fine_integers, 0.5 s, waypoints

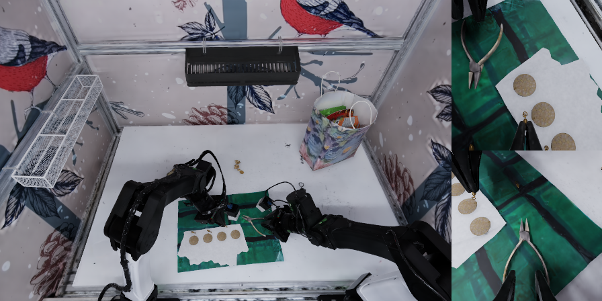R 251 -72 50, 37 61 -70, 86 -52 0, 22. L 251 78 47, -28 -51 -81, -90 43 5, 4. Camera -123 64 886, 64 0 -77, -2 -100 -1
25060,-7151,4972,-22540,-12690,-9480,2230,25053,7813,4708,13899,-21576,3871,360

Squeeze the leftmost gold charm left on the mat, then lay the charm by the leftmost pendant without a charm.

25060,-7151,4973,-22545,-12677,-9477,2192,24877,8579,4098,14688,-21458,4485,52
